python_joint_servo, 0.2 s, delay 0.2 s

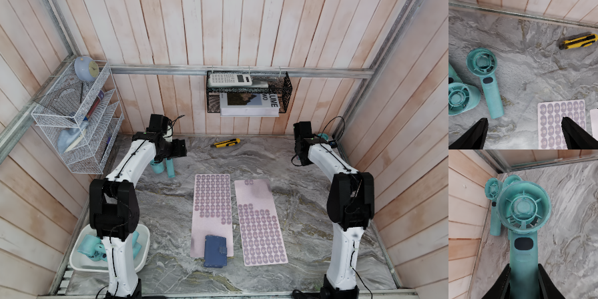R joints 4 125 102 -36 30 78, 538 -353 114, 48 -47 -75, -88 -22 -42, 31. L joints -7 119 104 -44 9 -12, 522 216 147, 50 -21 -84, -2 -97 24, 80. Camera -93 48 896, 64 -3 -76, -2 -100 3
right.servo_j([0.076, 2.176, 1.781, -0.628, 0.519, 1.366])
right.gripper.move(0.031)
left.servo_j([-0.120, 2.077, 1.822, -0.761, 0.157, -0.214])
left.gripper.move(0.080)

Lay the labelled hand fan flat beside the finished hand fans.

right.servo_j([0.034, 2.429, 2.094, -0.925, 0.744, 1.367])
right.gripper.move(0.000)
left.servo_j([-0.087, 2.184, 1.832, -0.634, -0.006, -0.059])
